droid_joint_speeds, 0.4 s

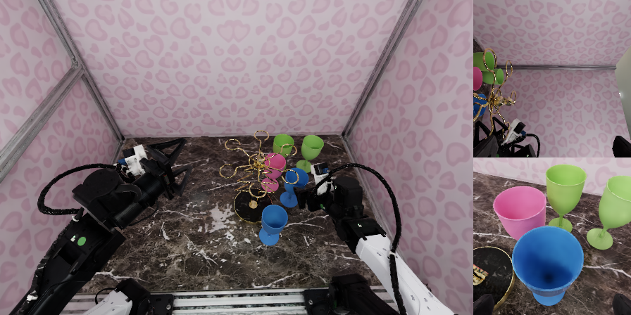R joints 6 51 32 -10 -8 -6, 313 -244 195, 84 24 -49, 28 -96 2, 93. L joints -33 46 60 -14 5 -90, 248 126 439, 79 -61 0, 0 0 100, 93. Camera -102 16 858, 64 -2 -77, -3 -100 0

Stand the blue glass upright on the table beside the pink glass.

[-0.01, -0.03, 0.00, -0.02, 0.00, 0.00, 0.00, 0.00, 0.00, 0.00, 0.00, 0.00, 0.00, 0.00]
